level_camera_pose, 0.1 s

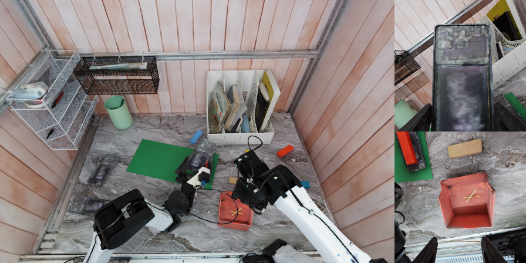R 140 699 276, -13 97 23, 92 20 -35, 51. L -25 732 430, 25 -15 96, 81 57 -12, 75. Camera 889, -2 78 63, 100 2 0
R535675319487597523592520465051 L494683358525485596581557488075

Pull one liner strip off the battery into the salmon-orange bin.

R534687322481593533595526482041 L494683357525487596597500475058
